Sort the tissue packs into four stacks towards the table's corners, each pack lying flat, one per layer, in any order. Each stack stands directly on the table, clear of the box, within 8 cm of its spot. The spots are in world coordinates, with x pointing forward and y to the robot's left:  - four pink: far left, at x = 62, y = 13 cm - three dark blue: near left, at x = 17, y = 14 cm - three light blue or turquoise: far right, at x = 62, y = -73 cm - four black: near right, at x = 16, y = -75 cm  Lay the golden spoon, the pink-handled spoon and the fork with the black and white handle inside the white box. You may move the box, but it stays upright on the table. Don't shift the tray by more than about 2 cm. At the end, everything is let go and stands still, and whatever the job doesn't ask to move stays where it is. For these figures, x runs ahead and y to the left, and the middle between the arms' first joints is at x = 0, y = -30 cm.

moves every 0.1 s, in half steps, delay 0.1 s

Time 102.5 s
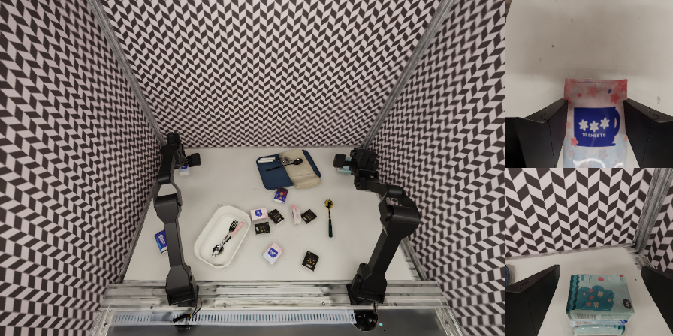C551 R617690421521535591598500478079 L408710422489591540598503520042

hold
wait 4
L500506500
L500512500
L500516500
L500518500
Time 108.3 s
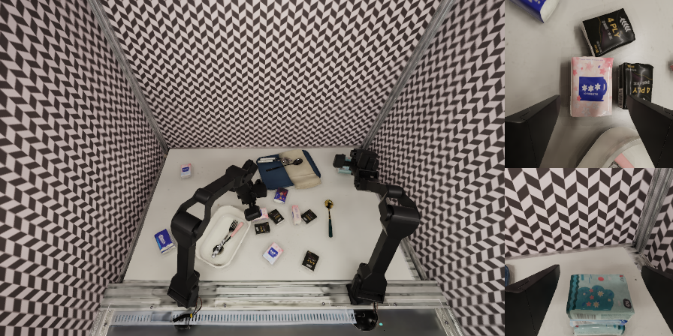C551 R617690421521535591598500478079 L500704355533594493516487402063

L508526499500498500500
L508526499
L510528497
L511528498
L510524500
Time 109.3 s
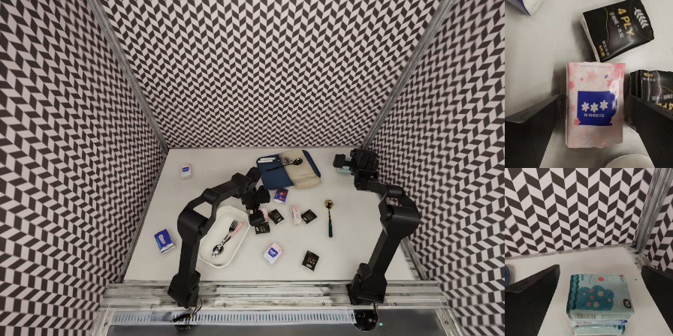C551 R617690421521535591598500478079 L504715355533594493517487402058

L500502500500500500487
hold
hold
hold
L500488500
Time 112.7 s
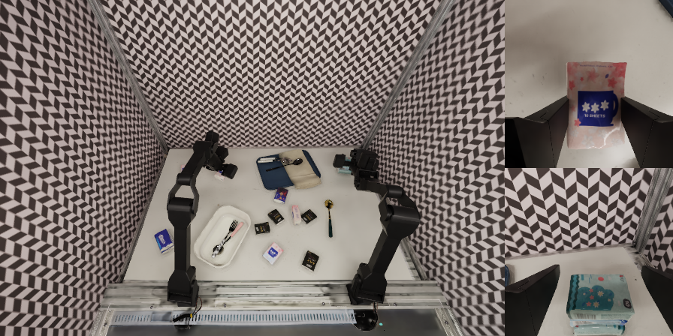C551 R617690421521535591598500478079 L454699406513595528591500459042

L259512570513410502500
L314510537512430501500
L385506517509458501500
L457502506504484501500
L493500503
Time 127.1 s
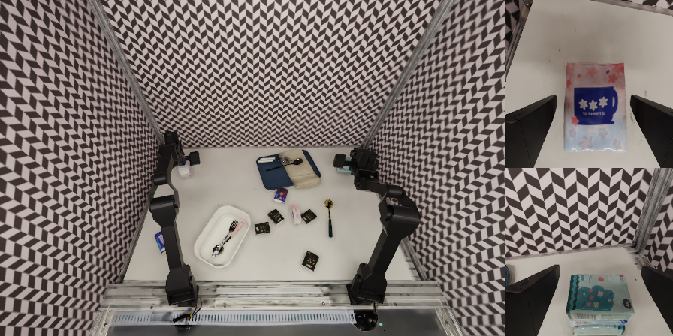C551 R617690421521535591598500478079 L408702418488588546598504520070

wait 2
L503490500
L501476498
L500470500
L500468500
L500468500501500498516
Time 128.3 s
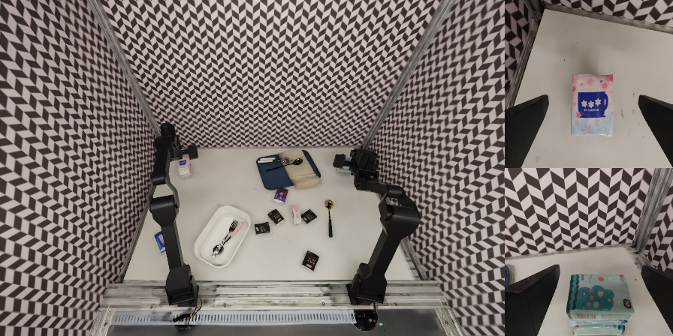C551 R617690421521535591598500478079 L408691418488588546598503520086

hold
hold
hold
hold
L513500502500502500500
L547502506499512502500
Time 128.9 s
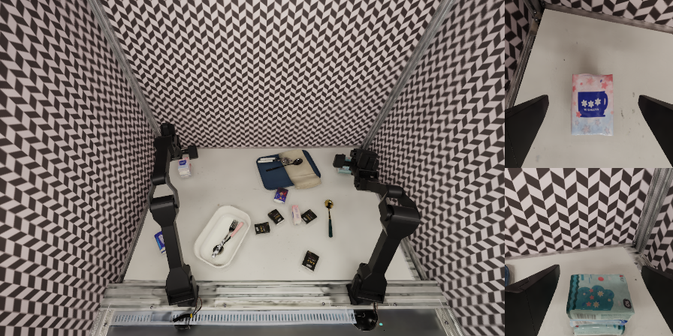C551 R617690421521535591598500478079 L409691418488588545598503519086

L595508508495526504500
L643510506492542504500
L682514496489552505500
L713516479488560506500
L733518459487568508500
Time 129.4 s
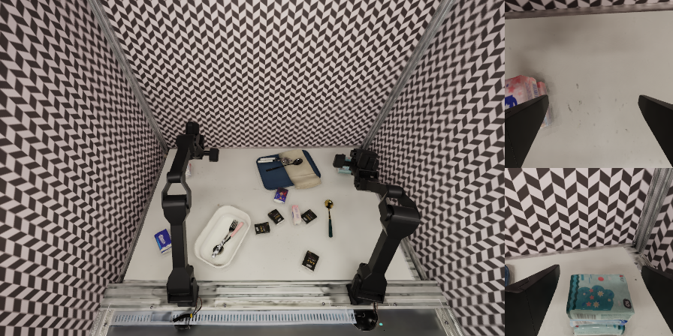C551 R617690421521535591598500478079 L440693419499591542599507488086

L743518434486574510500
L748518409487578511500
L739518385487580511500
L725518365489580509500
L700514350490578510500
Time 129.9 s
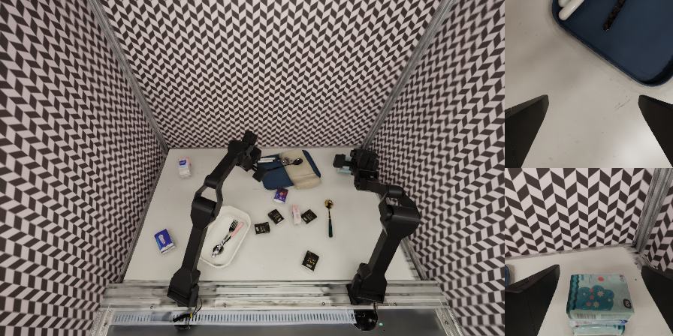C551 R617690421521535591598500478079 L500697398515595527570509429086

L674512344493572510500
L646512346493566510500
L615510358494558508500
L586508379495548507500
L558506408497534505500
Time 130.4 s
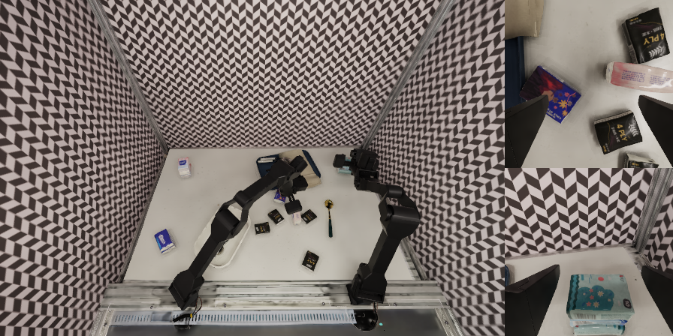C551 R617690421521535591598500478079 L538700362519598510518507402086

L534502445498520503500
L512502479499508502500
hold
hold
hold
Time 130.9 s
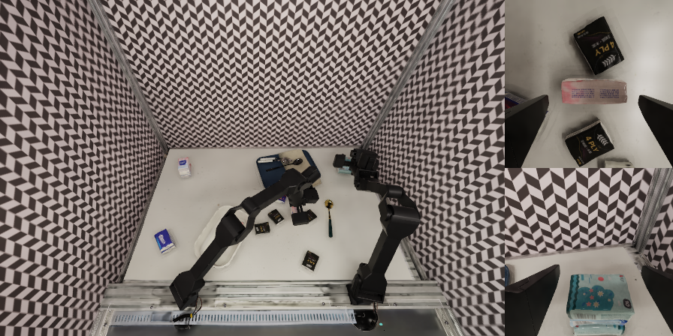C551 R617690421521535591598500478079 L544700352518598506506505400086

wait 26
L502510501
L506522499
L506526499498500503500
L506528499497500505500
L504528501
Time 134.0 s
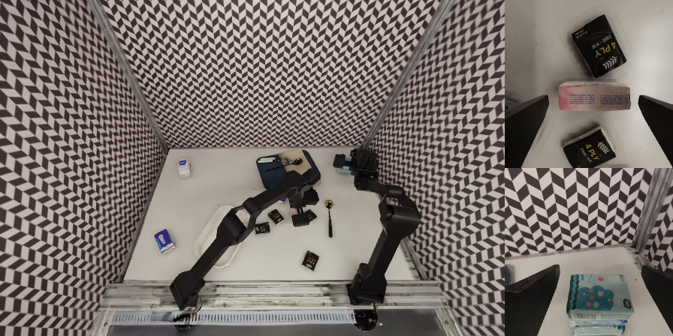C551 R617690421521535591598500478079 L545704352517598506505505400086

L505526503
L504526501498498503500
L503524500497498505500
L503516500
L503510502
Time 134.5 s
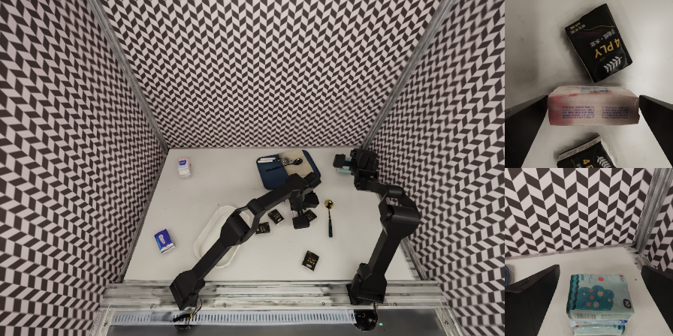C551 R617690421521535591598500478079 L546710352514599503506503400086

L502506501500500500476
L502502501500500500476
L500500500500500500489
hold
hold
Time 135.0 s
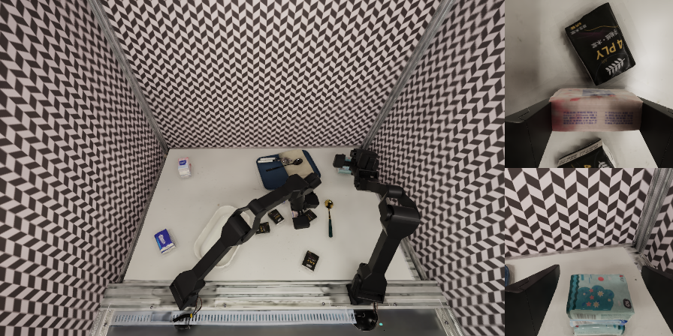C551 R617690421521535591598500478079 L546711352514599503506503400064

hold
hold
L497488498
L495478497
L495482497
L497482498502500497500
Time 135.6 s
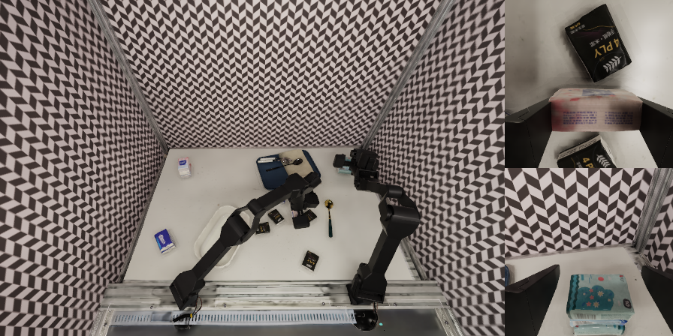C551 R617690421521535591598500478079 L546709352514599504506503400064

L495478497503500495500
L496484499
L496480499
L493476495
L497482498
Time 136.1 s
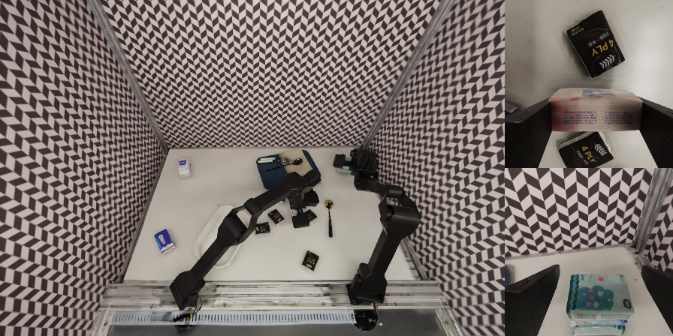C551 R617690421521535591598500478079 L545704351516599505506504400064

L497482498502500497500
L495478497
L495484497
L497480498
L495476497501500498500
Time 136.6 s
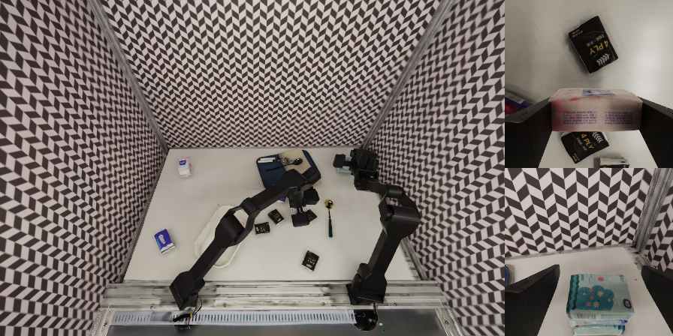C551 R617690421521535591598500478079 L544699350517598506506505400064

L493470495
L493470495
L493470495502500497500
L493470495
L493472495
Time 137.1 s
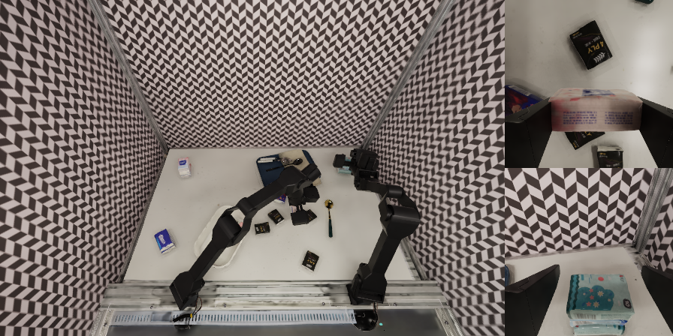C551 R617690421521535591598500478079 L542692349519598507506506400064

L494476498
L496486499
hold
hold
hold
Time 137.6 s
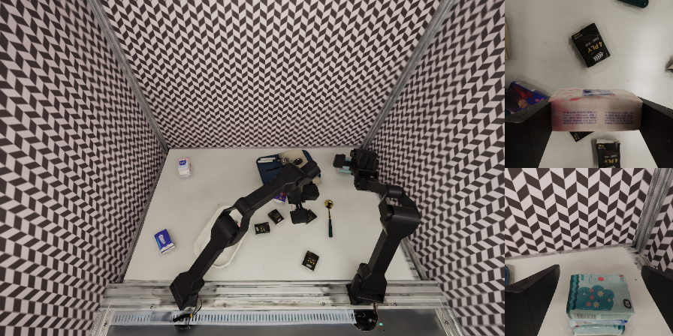C551 R617690421521535591598500478079 L541689349519598508506506400064

hold
L500500503501500498500
L502502511502498497500
L498506523503494495500
L496510537505490493500
L495514548506486492500
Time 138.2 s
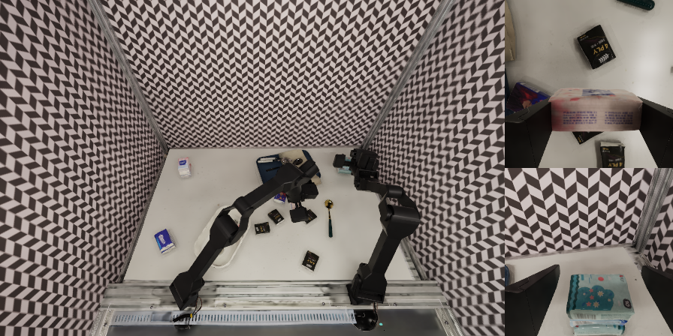C551 R617690421521535591598500478079 L541689352522597510508508401065

L494512557507484490500
L489514568508480489500
L483516579512478486500
L478518587513476485500
L471518592514474483500
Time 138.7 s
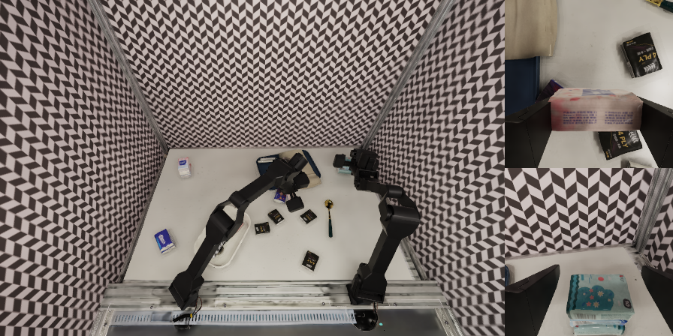C551 R617690421521535591598500478079 L538693368529594521525514404065

L465516598514472483500
L454516602516470482500
L445514606518470481500
L435516606518468481500
L426510604519466479500
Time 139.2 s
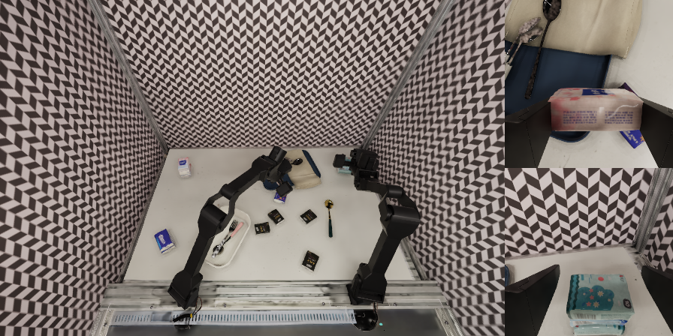C551 R617690421521535591598500478079 L527698393535584541550520416065

L415508599519466479500
L403504595522466479500
L394502591524466480500
L387498584524466480500
L381496575525466481500
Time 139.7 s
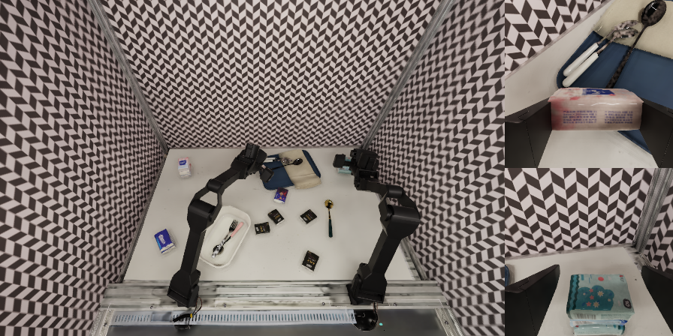C551 R617690421521535591598500478079 L504700416532568566576523439065

L376494564525466481500
L370492552525466481500
L368488541527468482500
L366484530529468484500
L366482520528470485500
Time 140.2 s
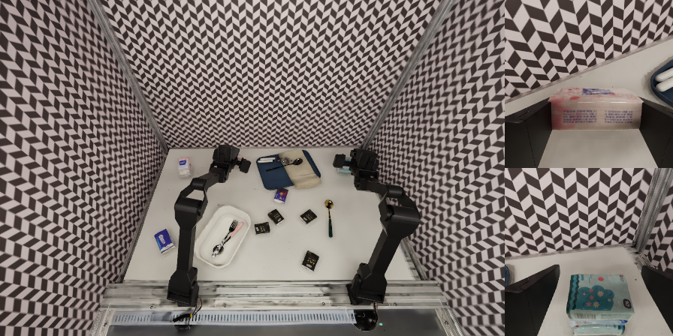C551 R617690421521535591598500478079 L473699430519547587593521469065

L369480508528472485500
L374482499525472486500
L378478489526474487500
L385476482525476489500
L395478475524478490500
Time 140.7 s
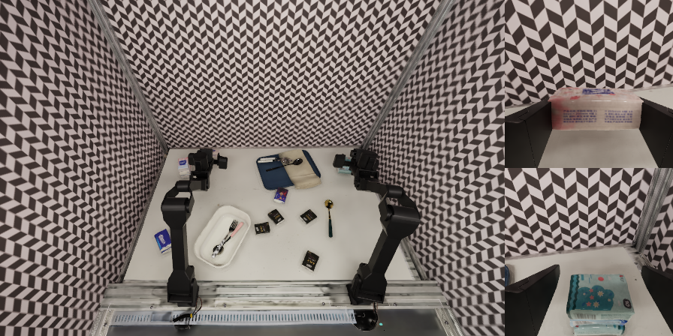C551 R617690421521535591598500478079 L441694431500524597599514497065

L403478471523480492500
L412478469522482493500
L420478468521482495500
L433482467518484496500
L442486468515486496500
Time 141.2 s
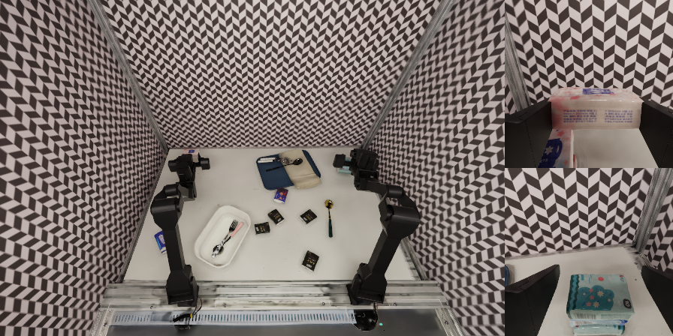C551 R617690421521535591598500478079 L419689424485505599599507515065

L452486471512490496500
L463488476510492497500
L473490483508494499500
L485494490506496499500
L493498495
